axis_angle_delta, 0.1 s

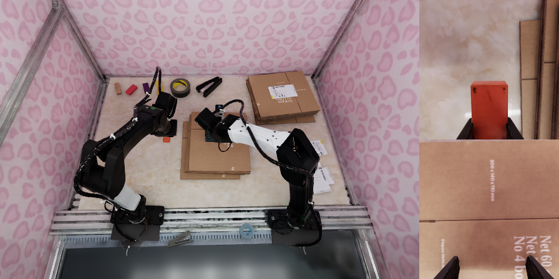R 330 -1 90, 49 -1 -87, 0 -100 1, 64. L 326 215 103, 32 0 -95, -1 -100 -1, 29. Camera -158 34 941, 48 0 -88, 3 -100 1

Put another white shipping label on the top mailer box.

right position: -0.3 -3.4 1.1; rotation: -0.06 0.06 -1.00 8.0; gripper: 9.4
left position: 0.0 0.0 0.0; gripper: 1.2
